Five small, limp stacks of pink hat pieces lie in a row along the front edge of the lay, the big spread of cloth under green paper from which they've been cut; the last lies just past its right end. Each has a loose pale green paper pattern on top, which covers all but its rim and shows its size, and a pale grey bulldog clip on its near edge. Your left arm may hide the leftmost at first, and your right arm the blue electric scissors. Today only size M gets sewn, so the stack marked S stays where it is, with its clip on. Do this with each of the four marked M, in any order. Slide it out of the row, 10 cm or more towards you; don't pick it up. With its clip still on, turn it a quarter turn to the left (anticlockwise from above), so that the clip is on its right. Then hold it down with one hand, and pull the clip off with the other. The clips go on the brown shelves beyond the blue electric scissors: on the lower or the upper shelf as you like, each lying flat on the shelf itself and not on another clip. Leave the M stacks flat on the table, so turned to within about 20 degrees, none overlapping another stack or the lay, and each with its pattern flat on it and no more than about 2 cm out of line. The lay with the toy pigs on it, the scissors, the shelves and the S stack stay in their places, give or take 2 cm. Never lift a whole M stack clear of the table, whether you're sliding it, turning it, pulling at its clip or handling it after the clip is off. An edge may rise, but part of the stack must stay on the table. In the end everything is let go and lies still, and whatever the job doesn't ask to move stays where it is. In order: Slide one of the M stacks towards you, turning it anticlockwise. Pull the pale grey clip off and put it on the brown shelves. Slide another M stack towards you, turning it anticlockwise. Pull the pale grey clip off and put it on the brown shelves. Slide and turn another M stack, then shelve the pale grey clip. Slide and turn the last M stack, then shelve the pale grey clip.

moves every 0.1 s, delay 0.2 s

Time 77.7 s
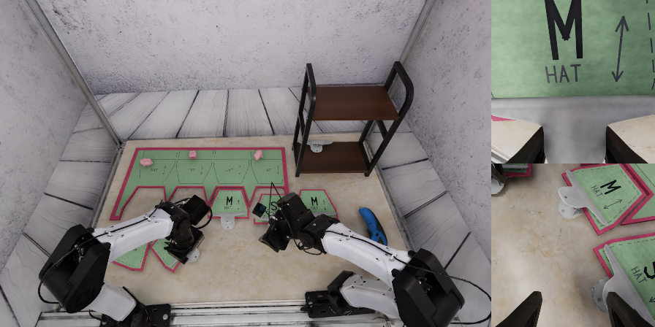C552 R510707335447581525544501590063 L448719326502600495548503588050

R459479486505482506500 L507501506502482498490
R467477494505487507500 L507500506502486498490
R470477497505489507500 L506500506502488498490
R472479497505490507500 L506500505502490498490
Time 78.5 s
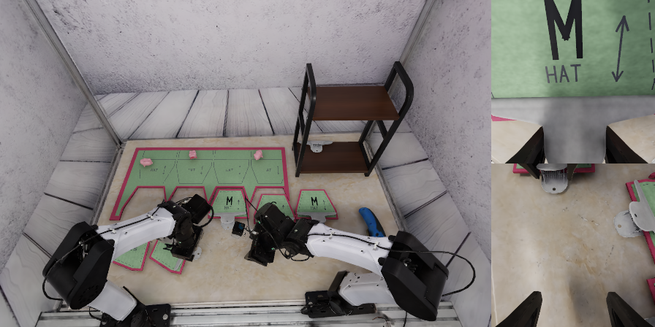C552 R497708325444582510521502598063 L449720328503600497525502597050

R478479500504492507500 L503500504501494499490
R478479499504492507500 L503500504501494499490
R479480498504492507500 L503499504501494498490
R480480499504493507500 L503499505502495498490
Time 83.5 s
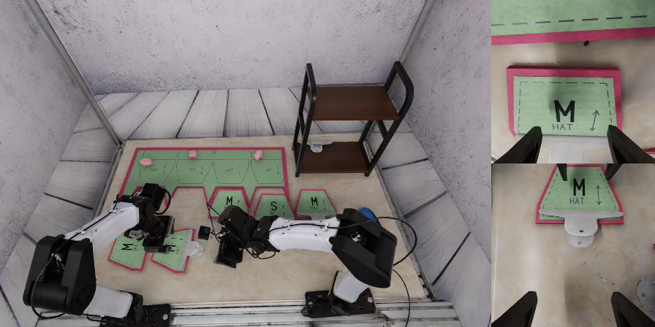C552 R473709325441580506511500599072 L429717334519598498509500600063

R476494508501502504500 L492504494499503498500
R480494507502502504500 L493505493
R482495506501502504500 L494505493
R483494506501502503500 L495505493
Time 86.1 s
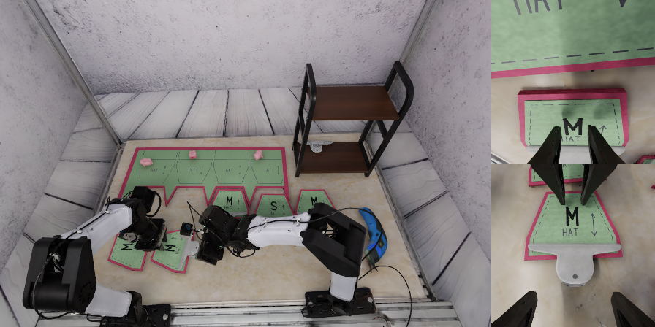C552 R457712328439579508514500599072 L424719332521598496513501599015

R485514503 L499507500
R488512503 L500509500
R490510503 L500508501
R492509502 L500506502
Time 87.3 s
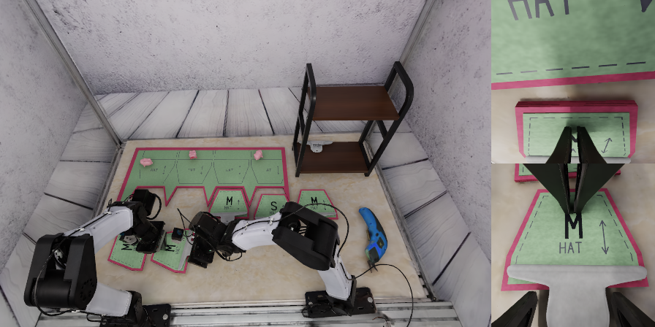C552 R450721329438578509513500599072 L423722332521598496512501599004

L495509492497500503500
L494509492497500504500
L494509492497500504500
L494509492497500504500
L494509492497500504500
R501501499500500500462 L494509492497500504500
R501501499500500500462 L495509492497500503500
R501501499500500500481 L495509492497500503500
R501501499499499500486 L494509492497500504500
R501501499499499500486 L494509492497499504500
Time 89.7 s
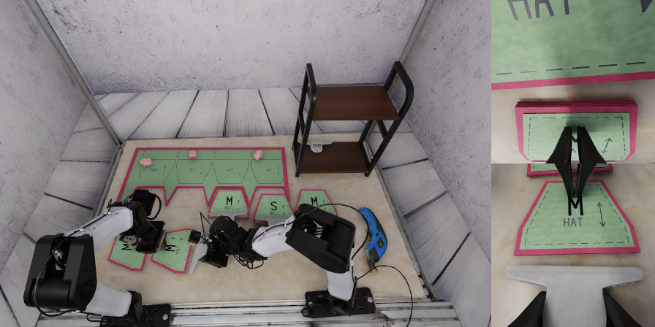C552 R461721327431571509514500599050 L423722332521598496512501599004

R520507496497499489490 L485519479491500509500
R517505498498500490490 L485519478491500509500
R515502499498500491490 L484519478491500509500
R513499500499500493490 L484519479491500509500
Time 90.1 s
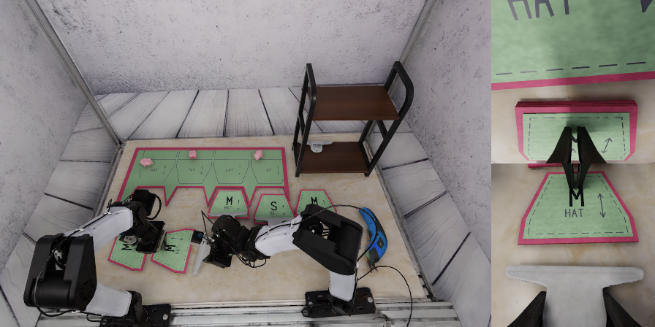C552 R463720326433574508513501599050 L423722332521598496512501599004

R510496502500500494490 L485519478491500509500
R508493503501500495490 L485519478491500509500
R507493504501500496490 L484519479491500509500
R506493504502500497490 L484519478491500509500
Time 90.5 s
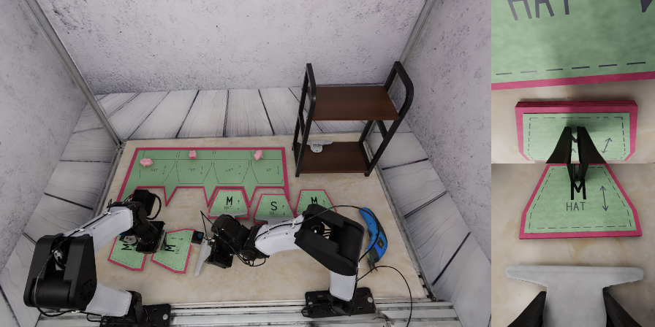C552 R464720326436577507513502599050 L423722332521598496512501599004

R505493504 L485519479491500509500
R505492504 L485519479491500509500
R505493504 L484519478491500509500
R505492504 L484519479491500509500
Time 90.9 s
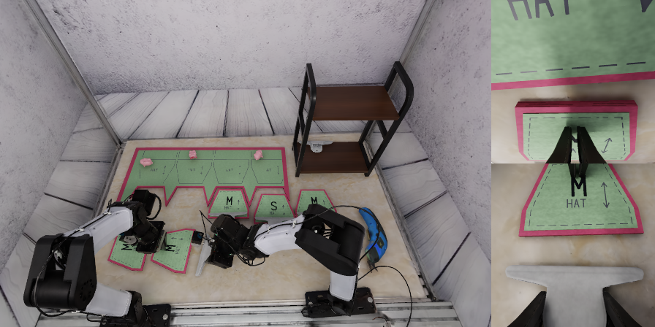C552 R465720326437577507513502599050 L423722332521598496512501599004

R503492505 L485519478491500509500
R500492505 L485519478491500509500
R497492505 L485519479491500509500
R495494503 L484519478491500509500
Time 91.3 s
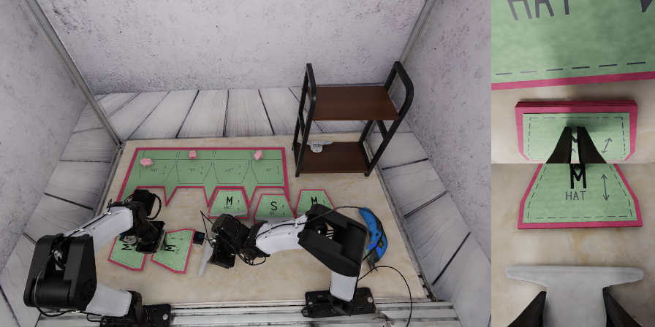C552 R467720326440580507513501599050 L423722332521598496512501599004

R496495502 L485519478491500509500
R497497501 L485519479491500509500
R498498501 L485519479491500509500
R498498501 L484519478491500509500
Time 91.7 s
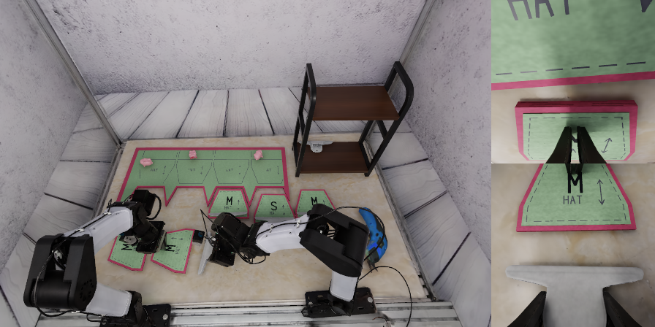C552 R466719327439579508513500599050 L423722332521598497512501599004

R498498501 L485519478491500509500
R498498501 L485519478491500509500
R498498501 L484519478491500509500
L484519478491500509500
L485519478491500509500
L485519478491500509500
L484519478491500509500
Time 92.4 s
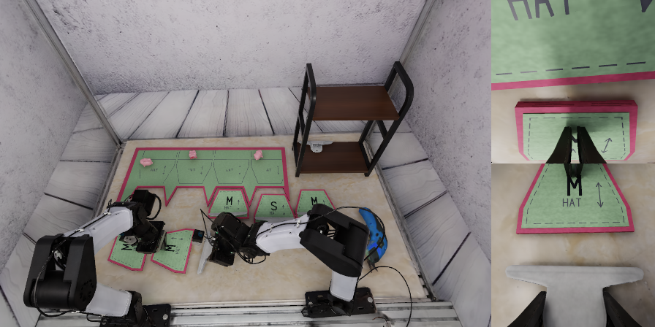C552 R466719327438578508513499599050 L423722332521598497512501599004

R500492499 L487515482492500507500
R500483499 L490511486494500506500
R504466500499501500490 L495502493498500503500
R510454501499502499490 L500494498500499500500
R535466509498509498490 L500482497500501500500
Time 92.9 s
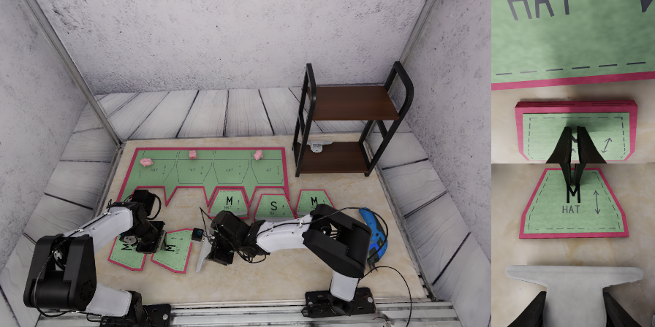C552 R465713327436576510513498599050 L423722332521598497512501599004

R559484516498516497490 L500471497500502500500
R579507520496521494490 L500467498500511500500
R586523520494524493490 L501467501501520500500
R584524520494524494490 L502477498500526500500
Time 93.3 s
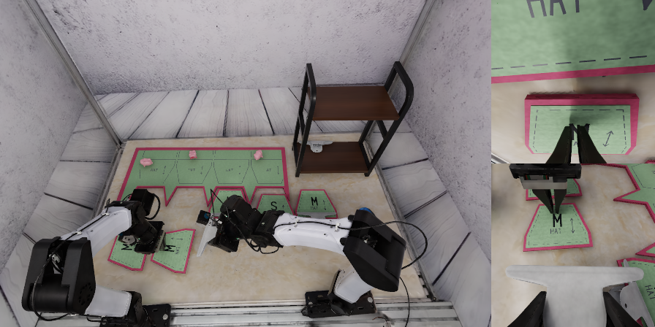C552 R476697335433571521526496597050 L423717331521598496514501599004

R581521520495524496490 L502485494499529501500
R579517520496524497490 L502490494498526501500
R577516519496524497490 L502493495498524501500
R576518518496522498490 L500493498500518501500
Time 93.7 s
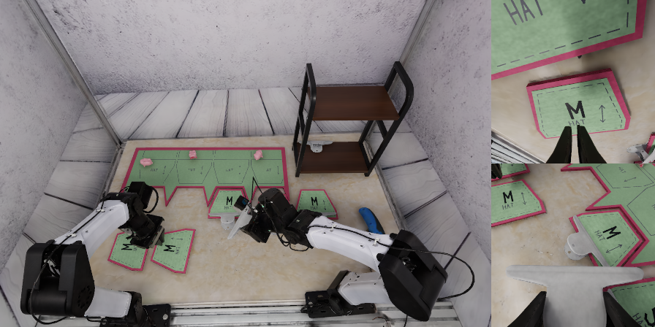C552 R502699346442571539552496586050 L424713331521597492537500593004

R575519516495521498490 L499493499500514501500
R574520514495520499490 L499494500500509502500
R571519513495518499490 L499494502501506502500
R568518513495517500490 L499495502501504502500
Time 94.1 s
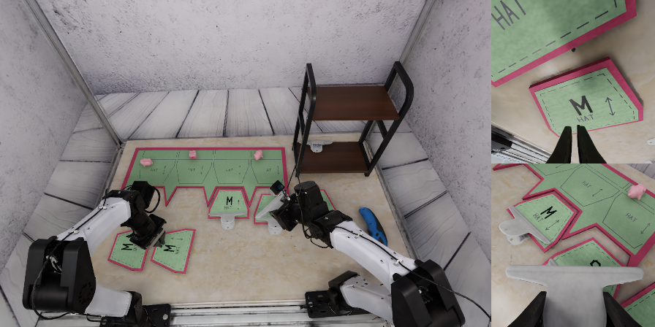C552 R528698358456570557576495565050 L424712330520597488549500587004

R566518514495517501490 L499495502501503502500
R564518516495516502490 L499495502501502502500
R563515521497516503490 L500495502
R562509529500516503490 L500497501
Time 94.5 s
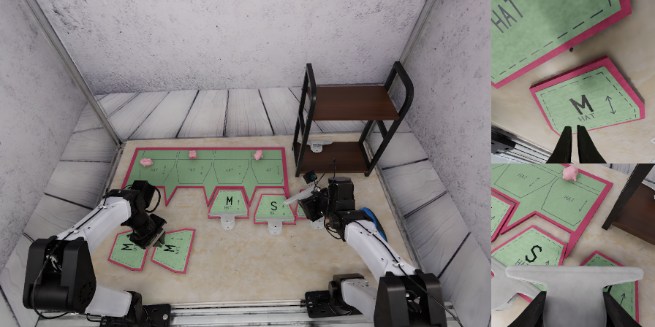C552 R554701365472571565590496543050 L424712331519597488552500586004

R562504536503517503490
R558505542503516502490
R556508544503515502490
R546510541502513503490
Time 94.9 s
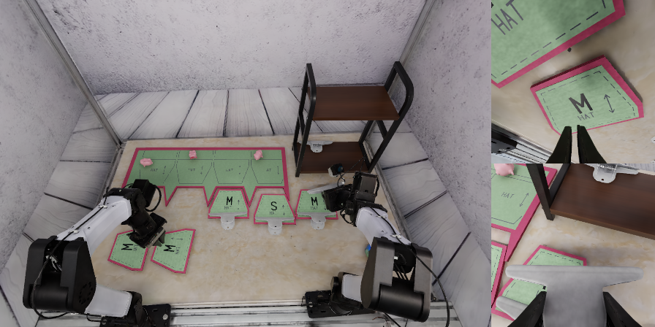C552 R576703376486570570597498522050 L424711331518598488552501585004

R539510535502513503490
R526509524501510502490
R518509516500508502490
R510510508499505502490
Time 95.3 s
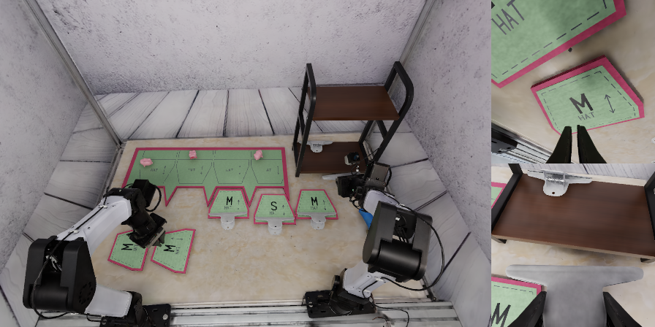C552 R589704388494568573599498510050 L424711331518598488552501585004

R505511503498504503490
R502512501497503503490
R501512500497502503490
R501512500497502502490
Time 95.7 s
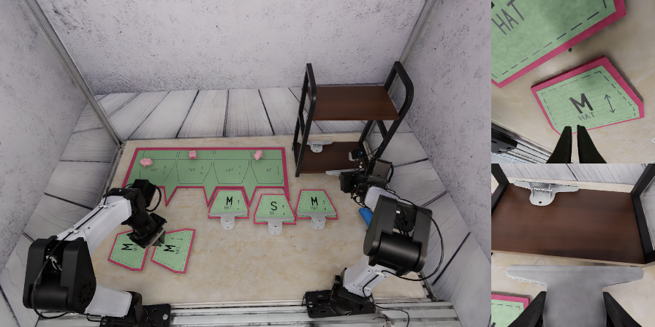C552 R591704391496567574600498507050 L424711331518598488552501585004

R500513499497502502490
R500511499497501502490
R500506499
R499503500
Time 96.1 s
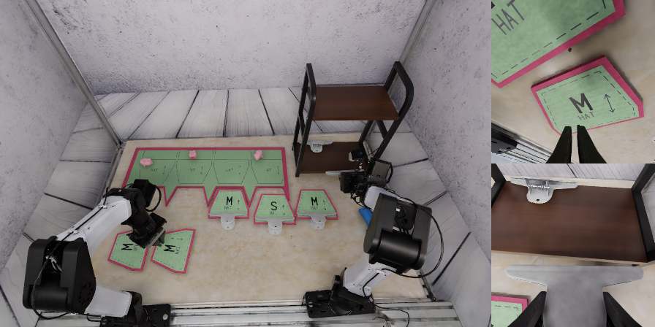C552 R591706391496568573600499506050 L424711331518598488552501585004

hold
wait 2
R503501514
R506501529
R507501535
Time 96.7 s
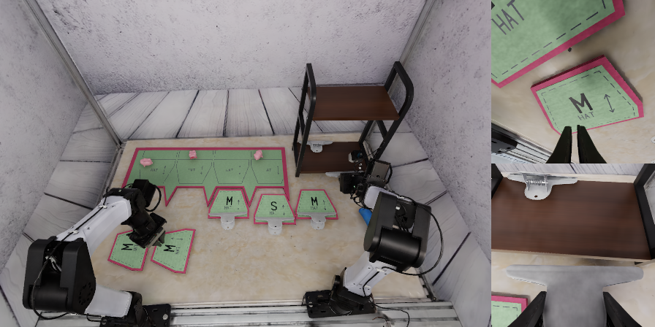C552 R591707391496568573600500506050 L424711331518598488552501585004

R506502537499499500490
R503503537499497500490
R502504535498497501490
R501506534497497501490
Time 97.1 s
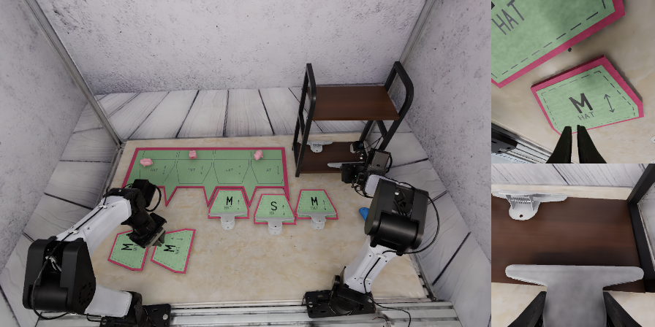C552 R596706405496567574600499506050 L424711331518598488552501585004

R500507533497497501490
R499507532497497501490
R496508519497498501490
R495509514495498502490
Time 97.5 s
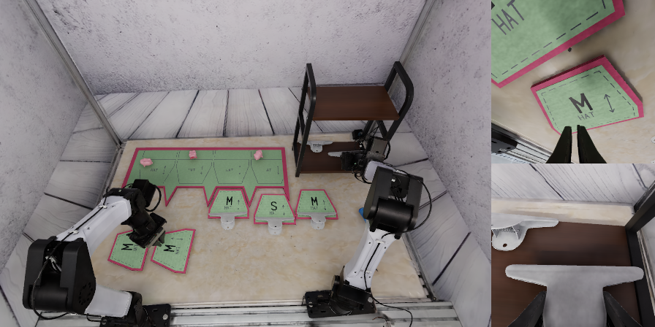C552 R598706419496566575600499507050 L424711331518598488552501585004

R495509512495498502490
R496508516495498501490
R495510512495498501490
R493511508494498501490
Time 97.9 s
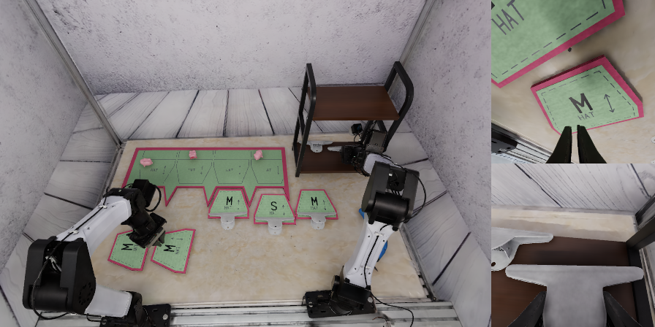C552 R600706425495567574600499508050 L424711331518598488552501585004

R493511506495498501490
R493510503495498501490
R493511502494498501490
R493513502492498500490
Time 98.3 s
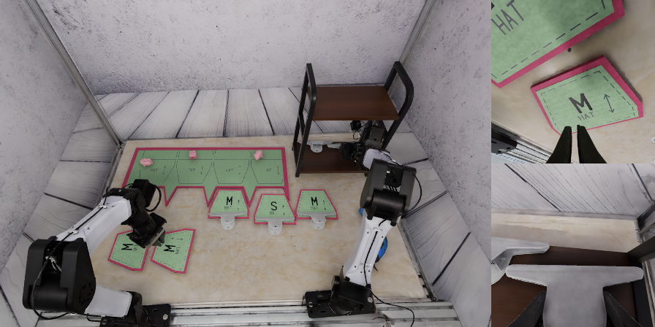C552 R600707428494568573600499508050 L424711331518598488552500585004

R492514503490498500490
R491515501490498500490
R491514497492498500490
R491513494493498500490
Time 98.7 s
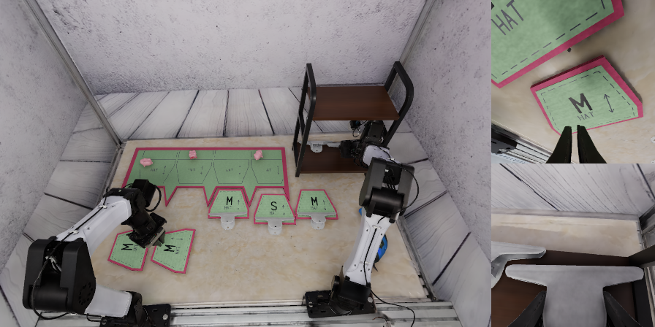C552 R600708431495571570600500508050 L424711331518598488552500585004

R492511494495498500490
R493510496496498500490
R492508497496498500490
R493508498497498500490
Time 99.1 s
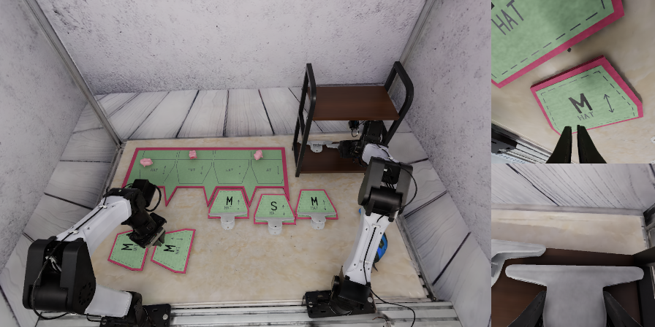C552 R600709430495574567600500508050 L424711331518598488552500585004

R494507498498498500490
R496506498
R497506498
R498506498
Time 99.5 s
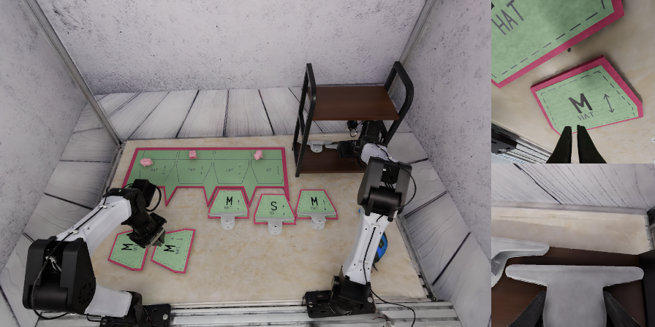C552 R599709430494574567600500509050 L424711331518598488552500585004

R498506498
R498506498
R498506498
R498505498
R498505498
R498505498
R498505498
R498505497
R498504497
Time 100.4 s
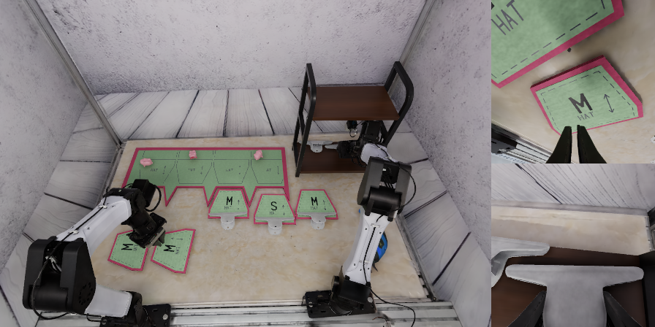C552 R599710430494574567600499509050 L424711331518598488552500585004

R498504497
R498504497
R498504497
R498504497
R499503497
R499503497
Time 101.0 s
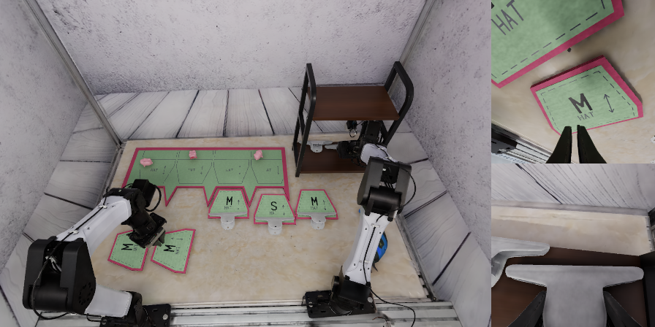C552 R599710430494574567600500509050 L424711331518598488552500585004

R499503497
R499503497
R499502497498500500515
R499502497498500500515
R500501499499500500511
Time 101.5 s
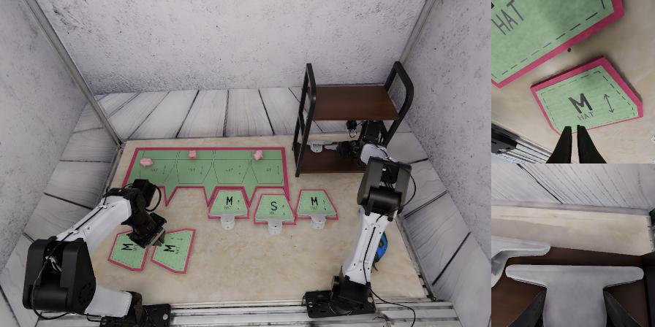C552 R598710430494574566600500510052 L424711331518598488552500585004

R504494503
R504494503
R504494503
R504491501
R504488500
R503484490
R503480480
R502479466
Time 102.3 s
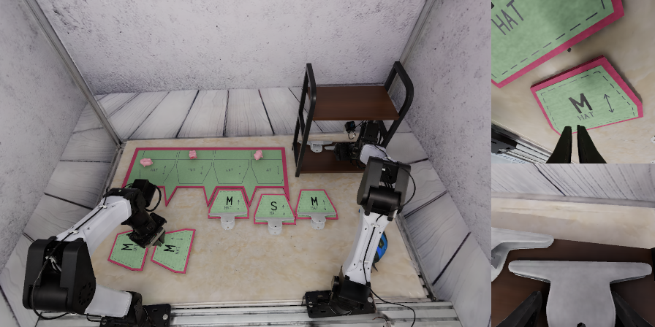C552 R597712429493576565599500511063 L424711331518598488552500585004

R503477459
R504476454503502499500
R505474453504502499500
R505472452506503498500
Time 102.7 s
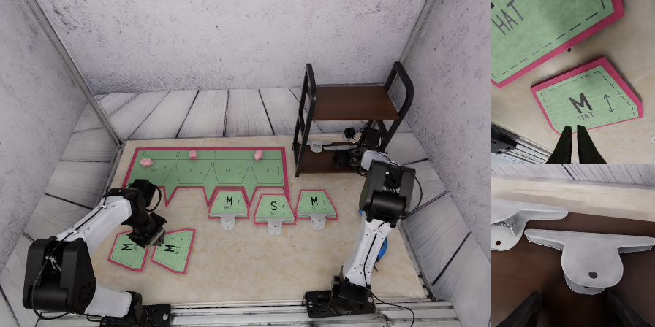C552 R595712415491578561599502512063 L424711331518598488552500585004

R505469452507502497500
R498467453508502496500
R492465456509501496500
R474464468510501495500
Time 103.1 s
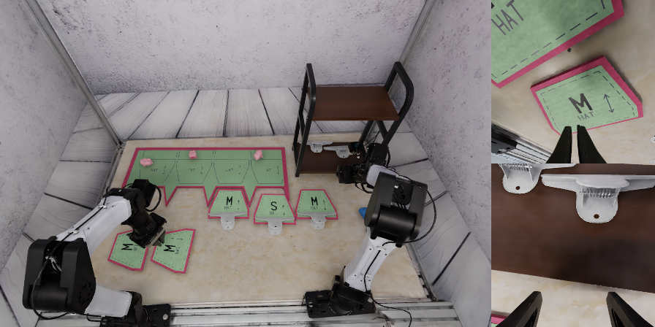C552 R593712394490581557599505510063 L424711331518598488552500585004

R459465478511501494500
R446471487510502494500
R440474492509504495500
R445475496510507495500
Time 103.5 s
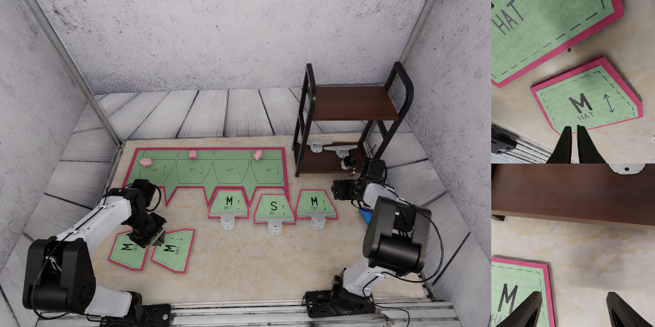C552 R577710378488582556599505514063 L424711331518598488552500585004

R448474497510510496500
R450475497511511497500
R450475498511513498500
R451477497510513499500
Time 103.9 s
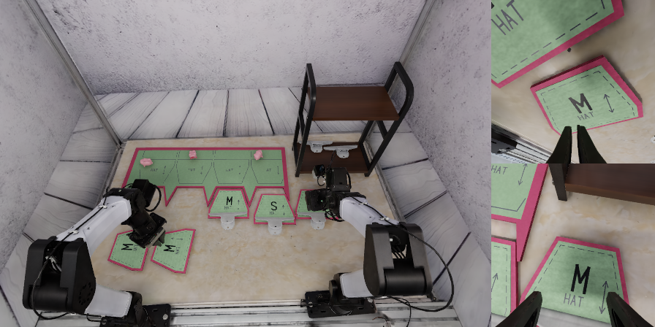C552 R553711370488584553598502519063 L424711331518598488552500585004

R450478497509514500500
R448479496509514501500
R444478499510515502500
R439476501510515503500
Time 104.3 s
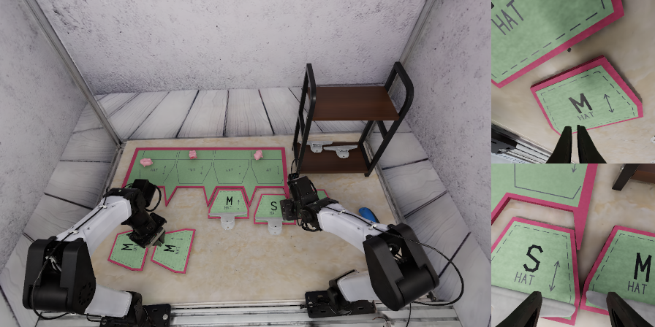C552 R533712361492586551598498519063 L424711331518598488552500585004

R436475502511515504500
R434475501511515505500
R433476500510514506500
R434478499509514506500
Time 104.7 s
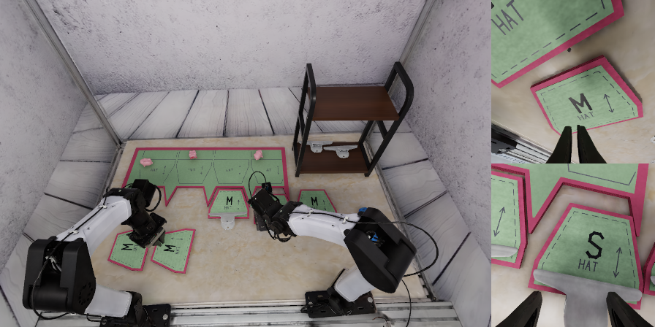C552 R510713353496586550598494517063 L424711331518598488552500585004

R434478498509513506500
R444479499508512506500
R453479501508511506500
R470479505508510506500
